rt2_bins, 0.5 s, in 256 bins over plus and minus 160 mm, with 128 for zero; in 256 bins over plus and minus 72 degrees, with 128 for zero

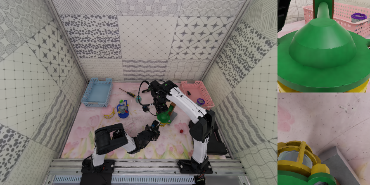R 300 -80 187, 3 1 -100, 96 27 3, 22. L 235 -85 121, 75 -66 -10, -66 -75 0, 4. Camera -112 59 886, 63 0 -77, 1 -100 1

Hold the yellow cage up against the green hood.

0 128 128 128 129 128 48 211 128 128 128 128 128 128 255
